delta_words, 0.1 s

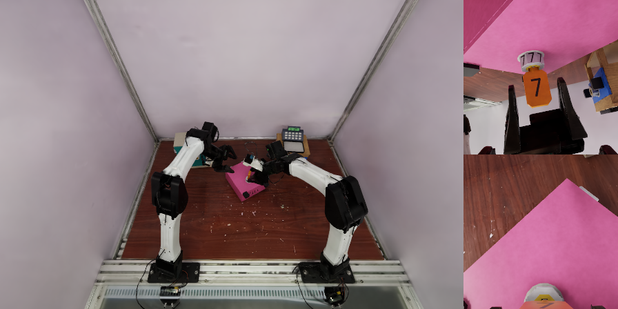R 80 749 498, -68 71 18, 27 1 96, 56. L -5 681 511, 72 70 -3, 21 -19 96, 69. Camera 873, -1 77 64, 100 2 0

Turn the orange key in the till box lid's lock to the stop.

R left 1 down 1 away 2 tipaway 1 open 1 L tipaway 0 open 1
